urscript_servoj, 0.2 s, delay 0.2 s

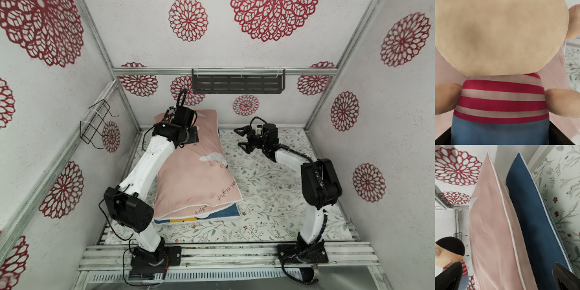R joints 16 112 76 13 -36 74, 499 -64 192, 57 76 -31, -14 -28 -95, 92. L joints -22 97 104 -60 -18 -27, 415 194 291, 66 6 -75, 16 -98 6, 74. Camera -135 61 882, 65 -2 -76, -2 -100 1
servoj([0.2706, 1.9584, 1.3313, 0.2221, -0.6280, 1.2962]) # right
rq_move(3) # right
servoj([-0.3758, 1.6936, 1.8217, -1.0499, -0.3078, -0.4707]) # left
rq_move(52) # left

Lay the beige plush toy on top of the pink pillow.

rq_move(1) # right
servoj([-0.3805, 1.6956, 1.7518, -1.0214, -0.3427, -0.4654]) # left
rq_move(85) # left
